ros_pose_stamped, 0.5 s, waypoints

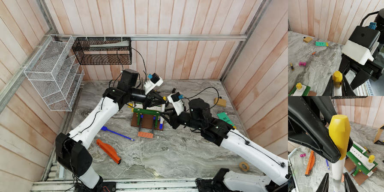R 269 -33 275, 54 73 -41, 70 -66 -25, 26. L 295 -25 336, -4 -95 -30, -95 -5 30, 13. Camera -123 71 887, 63 -2 -78, -2 -100 0
right_pose: {position: {x: 0.2695, y: -0.0335, z: 0.2752}, orientation: {x: -0.795, y: -0.269, z: -0.447, w: 0.309}}
right_gripper: {position: 0.0258}
left_pose: {position: {x: 0.2952, y: -0.0255, z: 0.3363}, orientation: {x: 0.643, y: -0.487, z: 0.335, w: 0.487}}
left_gripper: {position: 0.0127}

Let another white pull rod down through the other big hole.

right_pose: {position: {x: 0.2616, y: -0.0436, z: 0.2789}, orientation: {x: -0.797, y: -0.266, z: -0.445, w: 0.309}}
right_gripper: {position: 0.0269}
left_pose: {position: {x: 0.2951, y: -0.0253, z: 0.3362}, orientation: {x: 0.643, y: -0.487, z: 0.335, w: 0.487}}
left_gripper: {position: 0.0000}
